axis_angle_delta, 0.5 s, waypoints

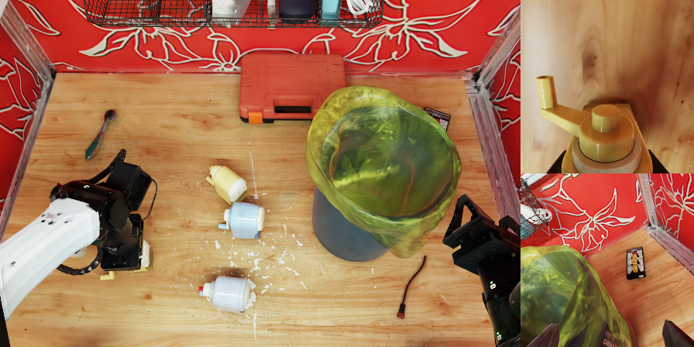R 234 -330 297, 94 -13 -31, -25 -89 -39, 74. L 238 257 56, -1 12 -99, 99 11 0, 47. Camera 12 -24 838, 46 3 -89, 2 -100 -2

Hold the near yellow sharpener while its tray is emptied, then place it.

right position: -0.7 5.5 10.4; rotation: 0.92 -0.26 0.31 29.5; gripper: 7.6
left position: 2.3 -2.8 8.1; rotation: -0.80 -0.06 -0.59 14.7; gripper: 0.0
